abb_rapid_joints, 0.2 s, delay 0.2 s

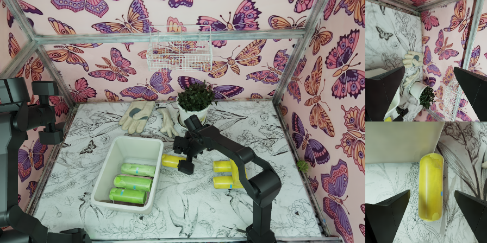R joints 29 109 78 -38 -23 -46, 342 -42 67, 10 49 -87, 98 -19 0, 75. L joints 10 80 106 -64 9 -82, 357 340 374, 78 -2 -62, 62 -3 78, 86. Camera -121 -52 883, 63 0 -77, -2 -100 -1
T_ROB_R: MoveAbsJ [28.6,109.5,77.8,-38.1,-22.6,-46.1], vmax, fine, tool0;
T_ROB_R: g_MoveTo 74.9;
T_ROB_L: MoveAbsJ [10.0,80.5,105.7,-64.2,8.9,-82.0], vmax, fine, tool0;
T_ROB_L: g_MoveTo 85.6;

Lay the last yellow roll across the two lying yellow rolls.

T_ROB_R: MoveAbsJ [30.5,112.4,75.8,-31.9,-21.3,-42.9], vmax, fine, tool0;
T_ROB_R: g_MoveTo 75.3;
